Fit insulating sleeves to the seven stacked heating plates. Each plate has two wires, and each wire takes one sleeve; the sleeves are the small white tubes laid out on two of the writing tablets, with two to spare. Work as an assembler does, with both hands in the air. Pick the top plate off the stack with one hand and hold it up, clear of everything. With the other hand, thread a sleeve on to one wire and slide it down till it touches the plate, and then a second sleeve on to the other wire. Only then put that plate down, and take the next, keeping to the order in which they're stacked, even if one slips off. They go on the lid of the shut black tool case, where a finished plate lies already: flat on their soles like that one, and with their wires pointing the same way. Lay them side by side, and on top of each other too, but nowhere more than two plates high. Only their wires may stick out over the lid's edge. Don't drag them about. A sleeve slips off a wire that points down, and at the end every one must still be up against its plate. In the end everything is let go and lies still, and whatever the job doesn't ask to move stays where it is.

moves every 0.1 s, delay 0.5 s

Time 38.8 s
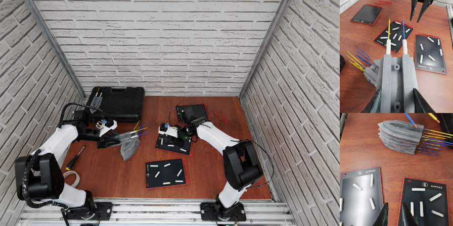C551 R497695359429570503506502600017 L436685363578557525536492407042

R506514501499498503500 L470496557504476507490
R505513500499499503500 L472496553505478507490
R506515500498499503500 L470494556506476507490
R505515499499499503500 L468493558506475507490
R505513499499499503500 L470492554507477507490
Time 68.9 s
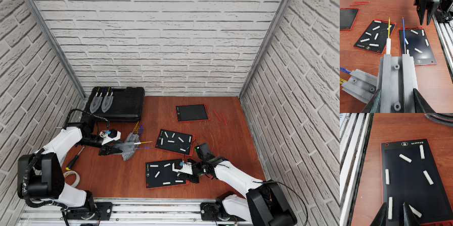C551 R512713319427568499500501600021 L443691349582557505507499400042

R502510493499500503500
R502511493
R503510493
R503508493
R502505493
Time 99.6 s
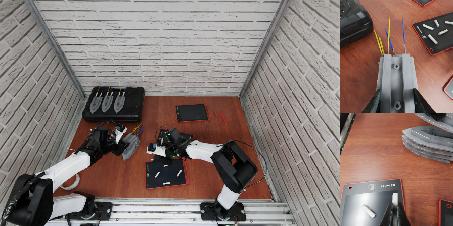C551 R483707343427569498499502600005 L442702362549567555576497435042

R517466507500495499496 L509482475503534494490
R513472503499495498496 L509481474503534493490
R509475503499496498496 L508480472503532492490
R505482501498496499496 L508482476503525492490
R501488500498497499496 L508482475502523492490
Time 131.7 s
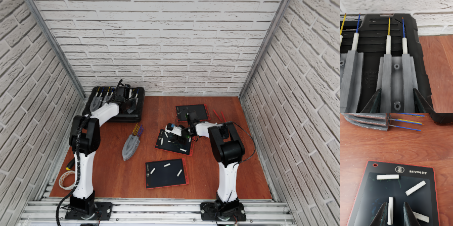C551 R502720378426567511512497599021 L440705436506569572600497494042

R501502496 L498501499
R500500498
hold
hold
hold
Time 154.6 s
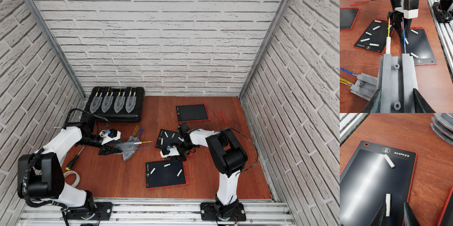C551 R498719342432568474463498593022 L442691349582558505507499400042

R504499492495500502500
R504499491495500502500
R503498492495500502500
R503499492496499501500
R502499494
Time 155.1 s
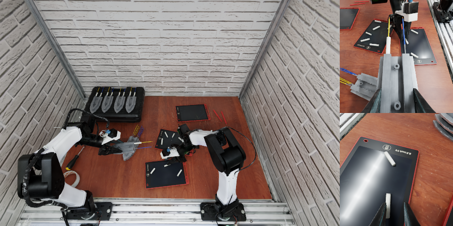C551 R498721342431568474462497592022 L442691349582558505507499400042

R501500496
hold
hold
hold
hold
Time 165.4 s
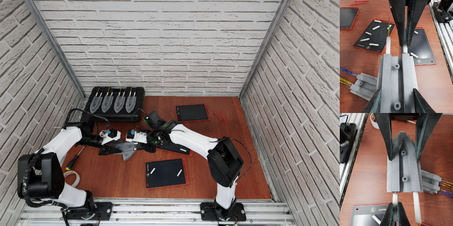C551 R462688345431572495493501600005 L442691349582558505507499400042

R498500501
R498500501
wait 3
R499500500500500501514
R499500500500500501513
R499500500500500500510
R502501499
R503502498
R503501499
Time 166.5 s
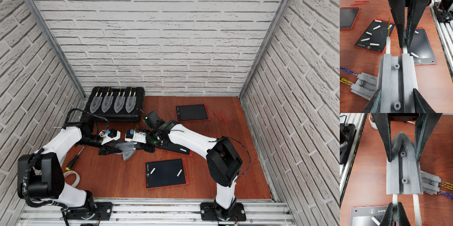C551 R461688346431572496494500600012 L442691349581558506507499400042

R512489499
R521478500
R534475501499502500500
R544473502501503502500
R551474501501504503500
R539484496500502502500
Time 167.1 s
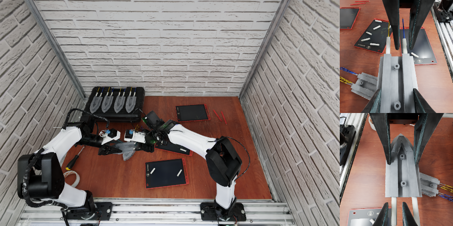C551 R460688345431572495494500600017 L442691349581558506507499400042

R537494495499502502500
R540500495499503502500
R548502496499504502500
R537495499501503503500
R532499500501502504500 L500496508500495500490
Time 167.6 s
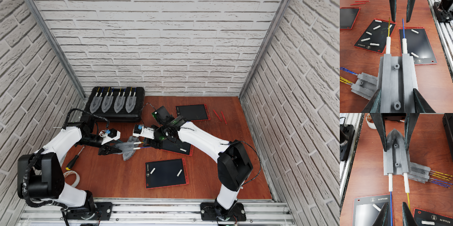C551 R474680348430572501501499600017 L442691349581558506507499400042

R532509500501502504500 L500491516500491500490
R538518501500504504500 L499487525500487500490
R529511503501503504500 L499488522501489501490
R523509505503502505500 L499486527502487501490
R521512507505502506500 L498484532503486502490
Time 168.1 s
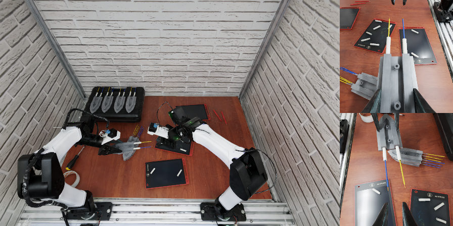C551 R487681350430572506509500600017 L442691349581558506508498400042

R526522508504504505500 L497481538504483503490
R521516507504503504500 L496484534505486504490
R512505505505501505500 L495484542505483505490
R505498503505499505500 L493484550505479506490
R504498500503499504500 L493486546506481506490
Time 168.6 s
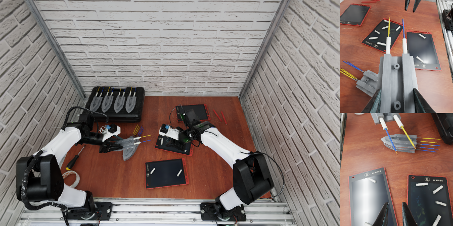C551 R501692352431571510518503598017 L443688355581557515524492403042

R506501499502499503500 L492487552506478505490
R508504499502500503500 L491489557505475505490
R508504498501500503500 L492490551506479505490
R508505498501500503500 L491490557506477506490
R506503499501499503500 L489491562507474506490
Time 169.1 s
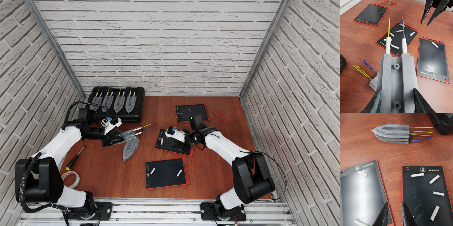C551 R505696355430570515522501598017 L443685365576559528541491409042

R505503498501499503500 L490491556507478506490
R506505497 L489490560508476505490
R507507497 L488488563509473505490
R507507497500499502500 L489486557510477505490
R507508498500500502504 L488485560510475505490
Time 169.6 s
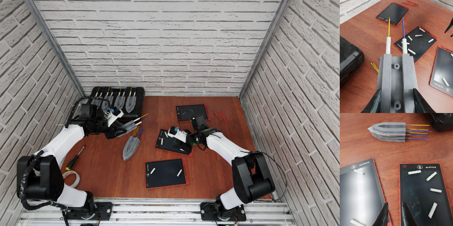C551 R507697356430569517524501597017 L443685377566563541560489421042

R508511497 L486483564510473506490
R507510497 L488482558511476505490
R507509498499500502500 L487482560511475505490
R507508498 L486482562510472505490
R506507497 L487481557511476505490
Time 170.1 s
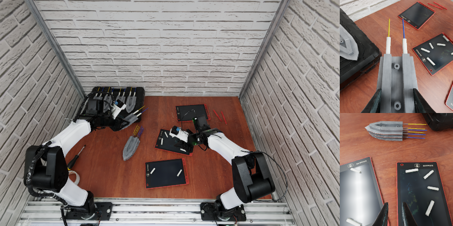C551 R509699357430569519525500597018 L442687388555567551575489435042

R506509497500500503500 L486482559511474505490
R506510496 L484483560510472505490
R505508496 L485482555511475505490
R507508498500500502500 L485486555510473505490
R507509499500500502500 L484490553509471505490
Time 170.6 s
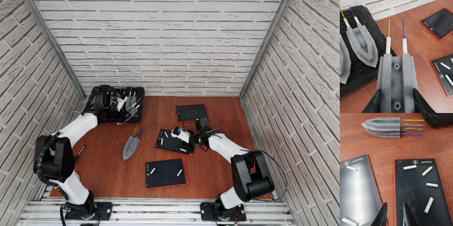C551 R511701358430569520527500596020 L442688404539570560588491453042

R507510497 L485488549509475505490
R507510497499500502500 L484494548509476505490
R506509497 L483500547508476505490
R505507496 L484498544509479505490
R506509496499500503500 L485502541509484505490
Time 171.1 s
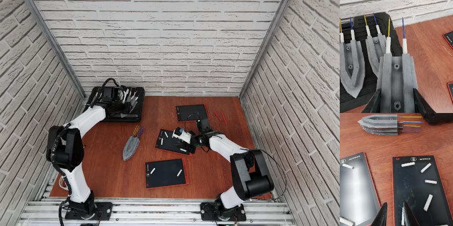C551 R513703359430568522529499596020 L441689418522571567597495474042

R507510496 L486504537509488505490
R508512497499501503500 L487499533510490504490
R509513498 L487496527511491504490
R508512498500500503500 L488491521511492504490
R508511498500500503500 L488489520512492504490
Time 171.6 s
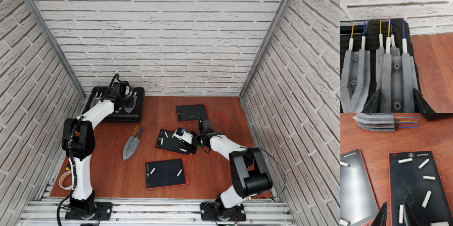C551 R515706360430568523531500595020 L440696430508572569600497492042

R506510497 L488492520511492504490
R504509496501500502500 L488494519511492504490
R503511496 L488496518510492504490
R504512495500500502500 L488498518510492504490
R504513496 L488498518510492504490
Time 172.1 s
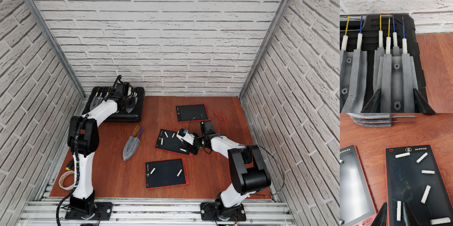C551 R518711361430568524534501594020 L440700433507572568600497493042

R504512497500501502500 L488499518510492504490
R504511496 L488501517509492505490
R504511496 L487502516508492505490
R504511497499502502500 L487503515508492505490
R504511497499502503500 L487503514508492505490
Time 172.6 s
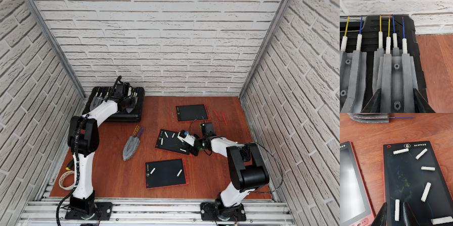C551 R519714361430567525534500594020 L440700434507571570600497493042

R504510496499502503500 L487504514507493505490
R505510496499502502500 L487504513506493505490
R504509496 L487504512506493505490
R504507496 L488505512506493504490
R503505496 L488505512506493504490
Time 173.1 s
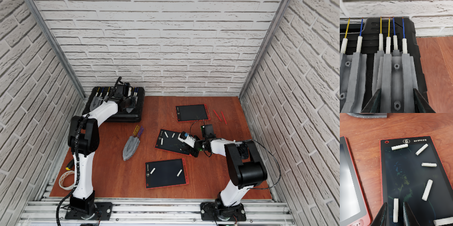C551 R519718362431567527536499593020 L440701435507570571600497493042

R503504495 L488505512505493505490
R503503494 L489504511505493505490
R503504494 L489504511505493505490
R503504493498500502500 L488504510504493504490
R502503494 L489503507503494504490
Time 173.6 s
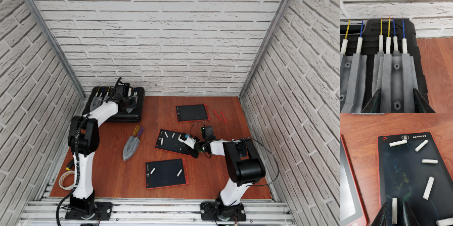C551 R520720362431566528537499593020 L440701435507569572600497493042

R501501496 L492502504502496503490
L495501501501497502490
L497501499
L498501499
hold
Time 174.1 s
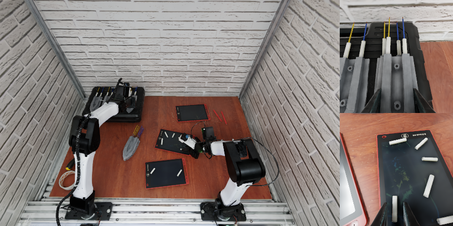C551 R521721361430566528537500593020 L439702438503566575600499497042

hold
hold
hold
hold
L501501498
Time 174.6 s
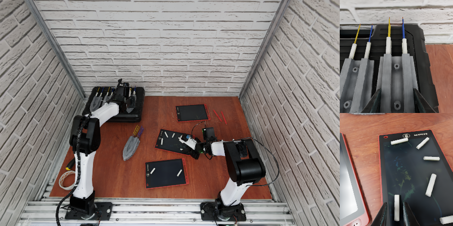C551 R521721361429565527537501593020 L437702438500565576600501500042

L501501498
L501501498
L500501498
L500500498499501500514
L500500498
L501500498498501500516
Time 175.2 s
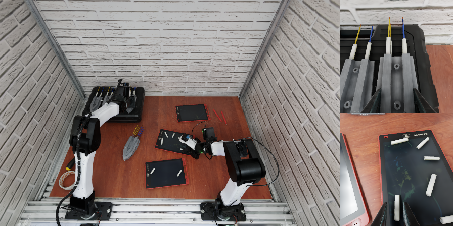C551 R521721361429565527537501593020 L437702438500565576600501500042

L501499498
L502499498
L502499498
L501499498
L501499498
L501492499
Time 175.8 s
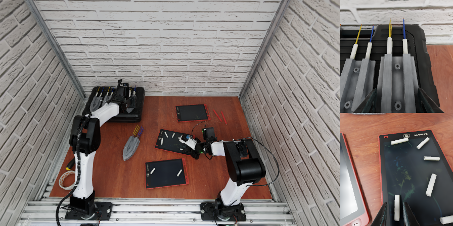C551 R521721361429565527537501593020 L437702438499565576600501500057

L501485500
L501468498
L502451498
L503446487505502499500
L504443478508503499500
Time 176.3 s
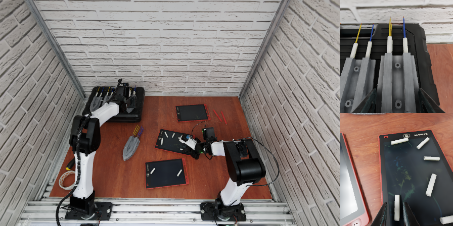C551 R521721361429565527537501593020 L437702438499566575600501500057

L504446468510504498500
L506457478510503498500
L508470478509504498500
L509478477509504498500
L509483468509504498500
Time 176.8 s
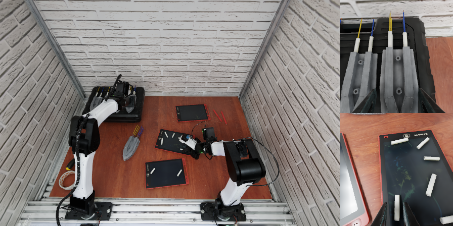C551 R521721361429565527537501593020 L436695430500572570600502498057

L509474480511504498500
L510470483514504497500
L510472483515504496500
L510482473513504497500
L510480483512503497500
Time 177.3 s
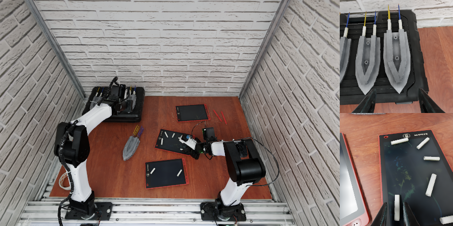C551 R521721361429565527537501593020 L437693415502575567600503494057

L510482486513503496500
L509486486514503496500
L509494477512504496500
L510489486512503496500
L510488489513504496500
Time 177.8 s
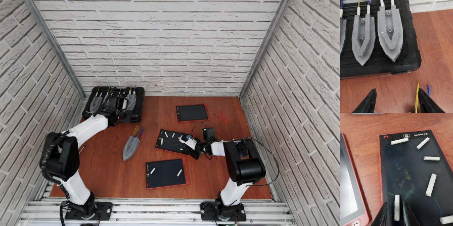C551 R521721361429565527537501593020 L438694399506574567599503488057

L510490488514503496500
L510498480513504496500
L510493488513503496500
L509492490513503495500
L510492490514503495500
